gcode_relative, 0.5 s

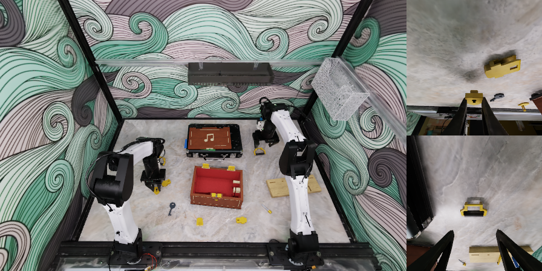R 480 -263 72, -1 0 -100, 11 -99 0, 73. L 253 259 44, -31 -2 -95, 9 -100 0, 25. Camera -139 40 871, 65 1 -76, 0 -100 0

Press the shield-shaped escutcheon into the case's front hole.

T1 G91 G1 X0.0 Y0.0 Z0.0 A0.0 B0.0 C0.0 S73.9
T2 G91 G1 X-33.8 Y-19.7 Z12.8 A13.0 B-7.2 C-7.0 S0.3
